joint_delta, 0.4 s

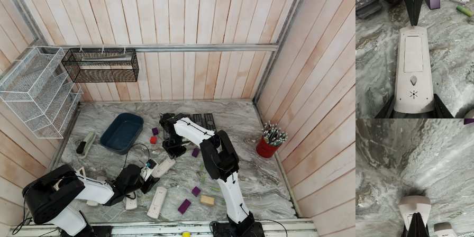R joints 35 125 101 -67 -11 82, 322 -42 48, -13 15 -98, -74 -67 -1, 0. L joints -46 93 20 36 1 0, 242 45 15, 53 -59 -60, -74 -67 0, 48. Camera -138 -68 891, 64 -1 -77, -2 -100 -1

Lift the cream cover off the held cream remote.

R511504489518521507500 L500500500500500500487
